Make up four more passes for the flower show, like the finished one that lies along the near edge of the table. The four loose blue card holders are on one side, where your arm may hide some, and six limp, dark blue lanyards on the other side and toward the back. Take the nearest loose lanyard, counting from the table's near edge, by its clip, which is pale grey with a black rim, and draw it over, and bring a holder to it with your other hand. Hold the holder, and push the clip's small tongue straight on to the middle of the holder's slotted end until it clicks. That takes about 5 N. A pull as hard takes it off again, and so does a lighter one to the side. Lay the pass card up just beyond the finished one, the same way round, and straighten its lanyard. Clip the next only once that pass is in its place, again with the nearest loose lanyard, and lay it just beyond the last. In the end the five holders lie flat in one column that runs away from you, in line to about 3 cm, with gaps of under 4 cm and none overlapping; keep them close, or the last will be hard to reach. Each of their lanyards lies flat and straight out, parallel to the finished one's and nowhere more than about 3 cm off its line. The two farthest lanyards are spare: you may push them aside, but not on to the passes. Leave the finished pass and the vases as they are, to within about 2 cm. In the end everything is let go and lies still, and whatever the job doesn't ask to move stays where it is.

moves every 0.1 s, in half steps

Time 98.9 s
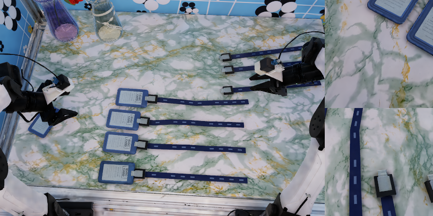C567 R566696354421561510507494600031 L422700338560574529545498411080

R481510508493496512500 L435462501510464514500
R482512510495496512500 L435464499510464514500
R484516509495496512500 L434464497510464514500
R483520505493498512500 L436466495510464514500
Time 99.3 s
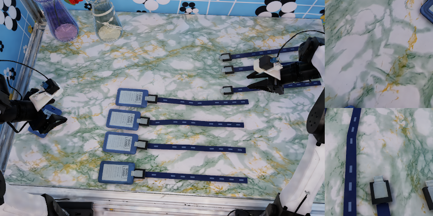C567 R565698356418557509507495600031 L412700332548581534562496421080

R485522505493498511500 L436466496510464512500
R485522505494498508500 L434468497508466512500
R487520504494496506500 L434476497508466512500
R488520502494496506500 L435482493505464511500
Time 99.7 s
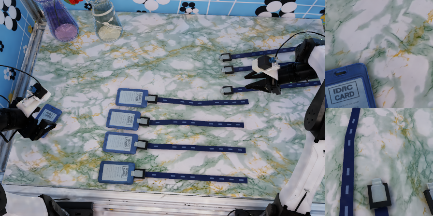C567 R564700357417555507507497600031 L403701326536586536576496435080

R490520501494496506500 L436496490505464511500
R491522497494498506500 L433502493505464511500
R491520497493498504500 L438508502507468510500
R491518497493498504500 L443508511510472512500
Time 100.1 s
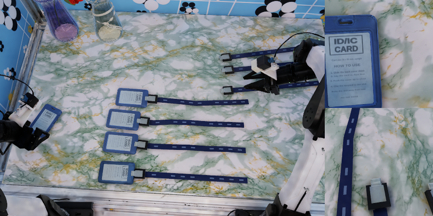C567 R563702358416553506507499600031 L396706318527591532587492451080

R491516497495496504500 L456494526516484510500
R491514497495496504500 L469484535519492509500
R491512497495498504500 L475476541523498506500
R493510496 L479476542523500506500
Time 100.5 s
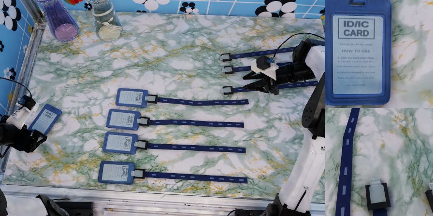C567 R563702358415553506506499600031 L394708316523592532589493456080

R492510494 L481476541523500506500
R493510496 L483476541523500506500
R495506497 L484476538522500504500
L489478533517502501500
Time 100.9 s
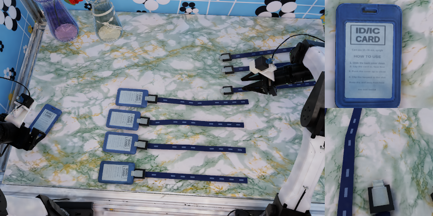C567 R562704357415552504506501600031 L392707319521591535590496456080

L495480525513502500500
L497484518509502501500
L499490511506502500500
L501494504
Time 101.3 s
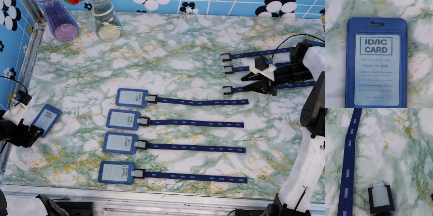C567 R562704357415552504506501600031 L392705321522589540590498455080

L501496502
hold
hold
hold
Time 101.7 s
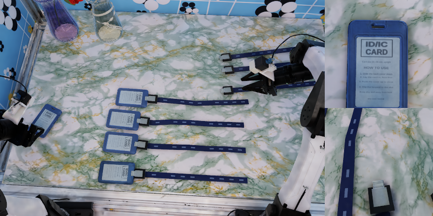C567 R562704357415552504506501600031 L392705322522589541589498455080

hold
hold
R479512500502492499515 L499514504501500502511
R461522501502488499515 L497526511501500502511
R456526501502486499509 L497530511501500502506
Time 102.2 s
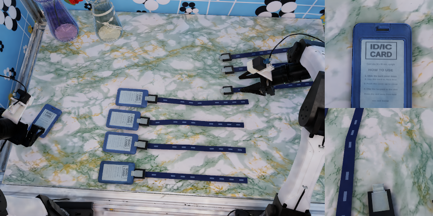C567 R559705357414552501502501600045 L391705323521588543589501455091

R461536501500486500500 L502542506
R476536505502490499500 L508548498495498497500
R487536504502492499500 L511552495493498496500
R490532501501494498500 L512548492493498496500
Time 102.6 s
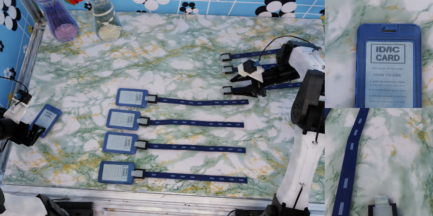C567 R555709357414551496497503600045 L390708325520588544590502456091

R488526502503494497500 L511544495493500496500
R490518503503494497500 L510536493493500496500
R495520504503496497500 L512538490493500496500
R499524502 L513540488493500496500
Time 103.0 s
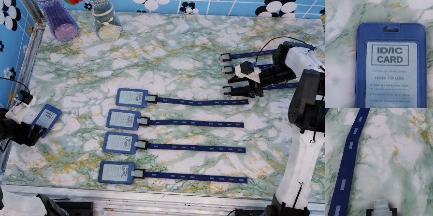C567 R553711358414551495495502600045 L390710325520588544590502456091

R500526500 L513542488493500496500
R500526500 L513542488491500497500
R500526500 L513540488493500496500
R499522498 L513534488493500496500
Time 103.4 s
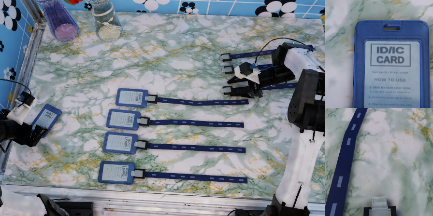C567 R553713358414551495495501600045 L390712325520588544590502455091

R499520498 L513532488493500496500
R501516496 L513528488493500496500
R499516496 L513528488493500496500
R501516496 L514528485491500497500
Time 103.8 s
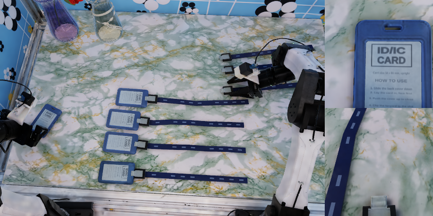C567 R553713358414551495495501600045 L390713325520588544589502455091

R499514496 L514528485491500497500
R500514494 L512524486493498496500
R500512494 L506516492495498497500
R501510496 L499506496
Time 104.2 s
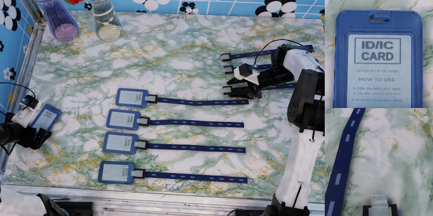C567 R553715358414551495495501600045 L392716323522588541589498455091

R499506498
hold
hold
hold
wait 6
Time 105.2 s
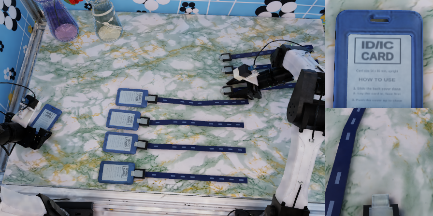C567 R553715358415552495495501600045 L392716323522588541589498455091

R502500499500500500468 L498500501499500502462
R502500499500500500468 L498500501499500502462
R502500499500500500482 L498500501498500501480
R502500499500500500486 L501500498498500499486
